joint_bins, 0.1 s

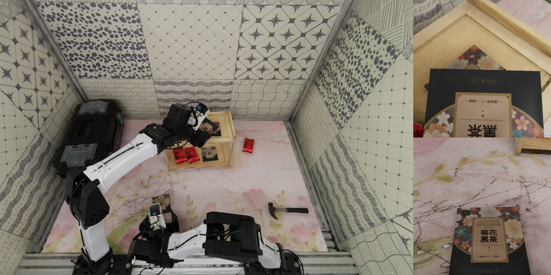R joints 88 121 68 -7 59 56, 162 121 50, 86 21 -46, 23 -97 -1, 92. L joints -39 109 104 -31 2 3, 427 -46 263, 59 -55 -59, -68 -73 0, 74. Camera -104 -49 882, 63 -2 -78, -1 -100 2

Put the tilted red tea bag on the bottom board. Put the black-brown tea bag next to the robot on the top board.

128 128 128 128 128 128 254 128 128 128 128 128 128 187
